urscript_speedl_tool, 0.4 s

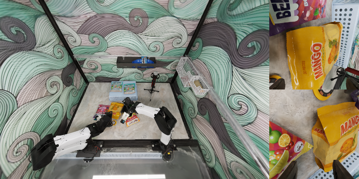R -93 805 379, -50 85 16, -81 -52 26, 49. L -213 817 349, 17 59 79, 13 -81 57, 82. Camera 894, 1 77 64, 100 -1 0

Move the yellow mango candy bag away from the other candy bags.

speedl(in_tool([0.000, 0.000, 0.000, 0.00, 0.00, 0.00]), a=5) # right
rq_move(119) # right
speedl(in_tool([0.001, -0.001, -0.001, 0.00, 0.00, 0.00]), a=5) # left
rq_move(23) # left
